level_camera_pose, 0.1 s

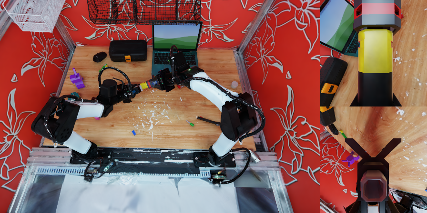R -23 693 486, -72 65 23, 34 63 -70, 28. L -127 773 509, 64 40 66, 34 63 -70, 33. Camera 869, 1 89 46, 100 -1 0
R494673372428565523534563430028 L468693377564540566534563430033

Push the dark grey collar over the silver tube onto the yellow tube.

R494672371428565524533563430022 L468694378563540567535562430021
